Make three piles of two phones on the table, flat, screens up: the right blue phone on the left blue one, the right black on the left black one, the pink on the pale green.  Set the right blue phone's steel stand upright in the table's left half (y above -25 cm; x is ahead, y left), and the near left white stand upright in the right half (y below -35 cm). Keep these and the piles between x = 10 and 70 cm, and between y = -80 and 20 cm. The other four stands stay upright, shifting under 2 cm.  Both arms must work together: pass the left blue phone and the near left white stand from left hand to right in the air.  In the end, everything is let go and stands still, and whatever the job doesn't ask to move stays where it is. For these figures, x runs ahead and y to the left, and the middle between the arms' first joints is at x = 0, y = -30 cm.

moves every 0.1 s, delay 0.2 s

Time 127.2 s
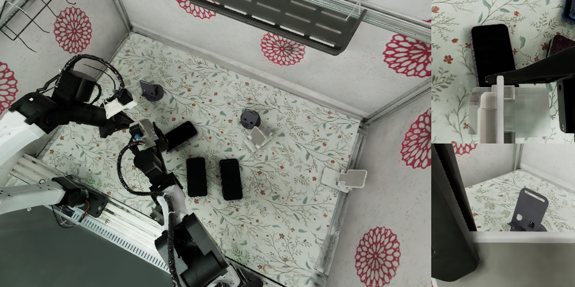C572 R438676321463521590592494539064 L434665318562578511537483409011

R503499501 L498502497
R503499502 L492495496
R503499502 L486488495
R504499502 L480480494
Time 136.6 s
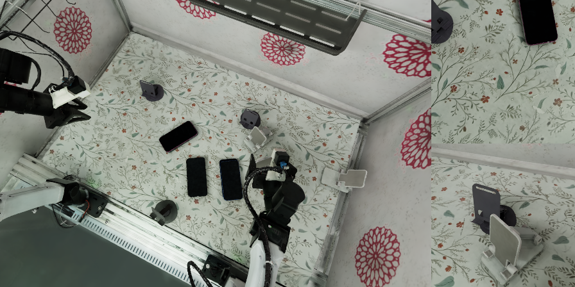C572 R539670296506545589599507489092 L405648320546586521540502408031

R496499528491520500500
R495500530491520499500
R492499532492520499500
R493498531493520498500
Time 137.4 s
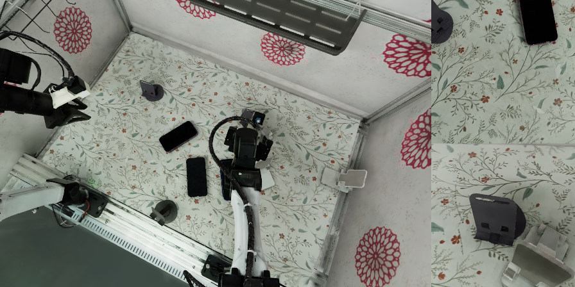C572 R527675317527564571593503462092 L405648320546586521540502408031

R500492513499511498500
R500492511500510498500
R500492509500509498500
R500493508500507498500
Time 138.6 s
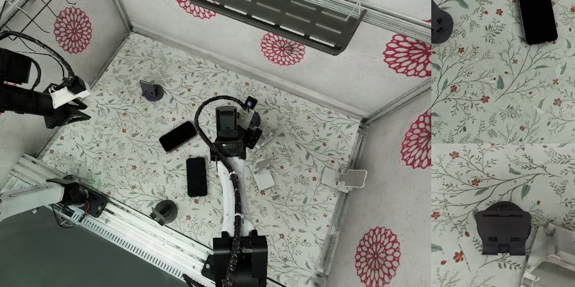C572 R524676325539569561585499447092 L405648320546586521540502408031

R502491503503502498500
R502491503503501498500
R501493502
R500494503
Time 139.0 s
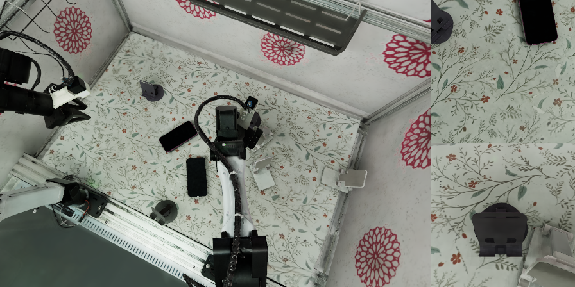C572 R525676325541569560584498446092 L405648320546586521540502408031

R500495503
R499495503
R499496502
R499496502
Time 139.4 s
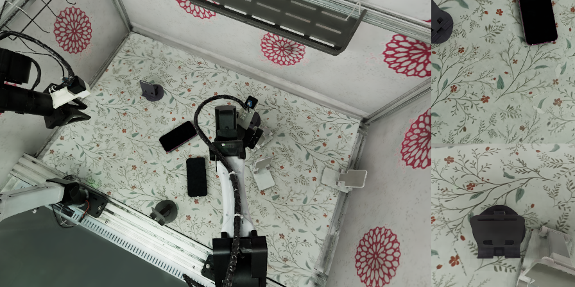C572 R525675325542568560584497445092 L405648320546586521540502408031

R500497501
R500498501
R500498500
hold
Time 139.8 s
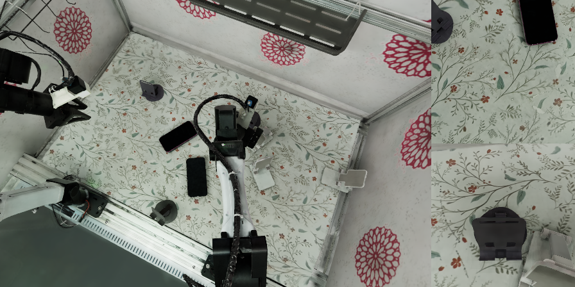C572 R525675326541567561584498445092 L405648320546586521540502408031

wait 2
R503503505498500501500
R506507511496500503500
R509511517491500505500
R509522517485499508500
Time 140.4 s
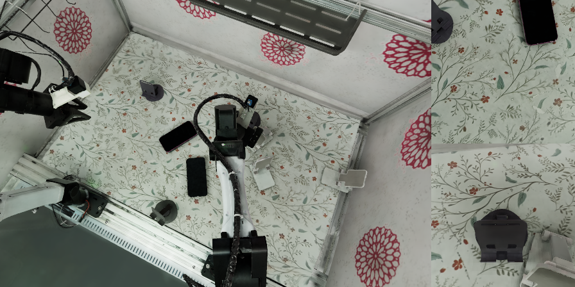C572 R525673327541567562584499446092 L405648320546586521540502408031

R511532512478498511500
R509536507474497513500
R507541503474497513500
R505545499476497511500
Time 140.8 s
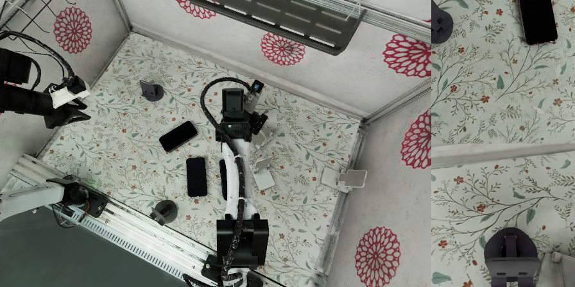C572 R529672338537573558584501445092 L405648320546586521540502408031

R502549493477497510500
R501545490480498508500
R500538490484498507500
R501532490488499505500
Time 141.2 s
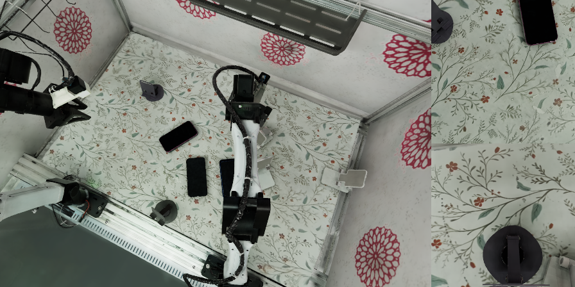C572 R532680342530583547584500446092 L405648320546586521540502408031

R501529492491499504500
R502528494492499503500
R502529495492499503500
R503530496493499503500
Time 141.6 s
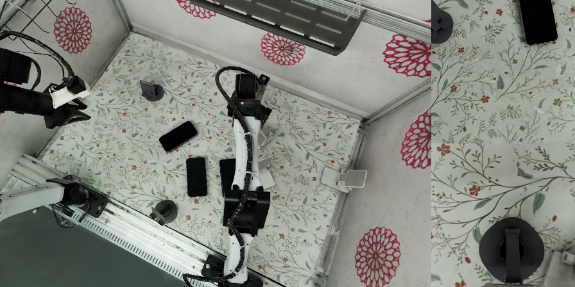C572 R532683342528585544585500447092 L405648320546586521540502408031

R503529498494500503500
R502524498495500503500
R502522497495500503500
R501520496495500503500
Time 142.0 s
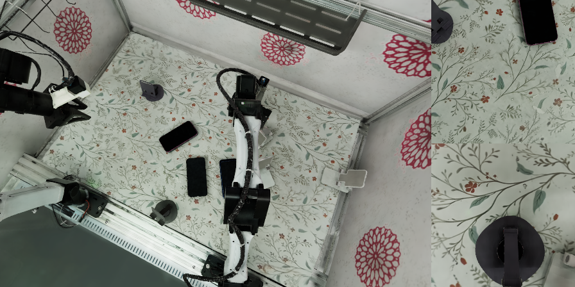C572 R532686342528586543585499447092 L405648320546586521540502408031

R501519496495500503500
R501519496495500503500
R501519496495500503500
R501517496496500503500
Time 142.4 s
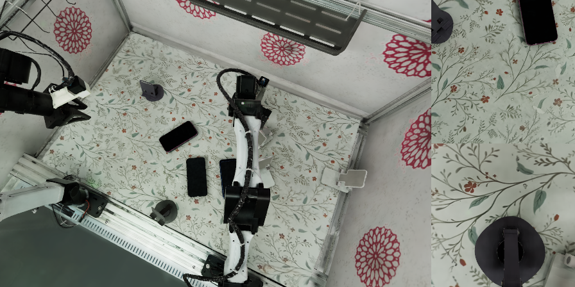C572 R532687342527586542585499447092 L405648320546586521540502408031

R500510497497500502500
R499504497
R498502497
R499502497
